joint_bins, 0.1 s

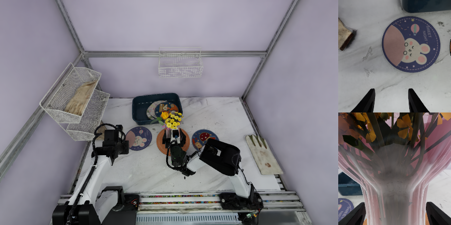R joints 61 123 49 73 56 4, 341 28 129, 100 9 0, 9 -100 -3, 83. L joints 1 57 35 -34 0 1, 262 305 115, 56 -1 -83, 0 -100 0, 43. Camera -131 58 877, 64 -1 -77, -2 -100 0

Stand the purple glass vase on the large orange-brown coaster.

128 129 128 129 128 127 230 128 128 128 128 128 128 115
